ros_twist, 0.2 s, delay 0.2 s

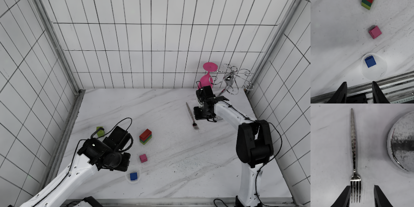R 481 -197 79, 41 4 -91, 10 -100 0, 37. L 176 193 161, 26 -12 -96, -22 -97 6, 36. Camera -130 60 897, 65 -1 -76, 0 -100 1

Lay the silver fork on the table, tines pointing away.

right_twist: {linear: {x: 0.056, y: 0.027, z: -0.014}, angular: {x: -0.03, y: 0.21, z: 0.04}}
right_gripper: {position: 0.036}
left_twist: {linear: {x: 0.007, y: 0.006, z: -0.001}, angular: {x: 0.02, y: -0.02, z: -0.06}}
left_gripper: {position: 0.036}
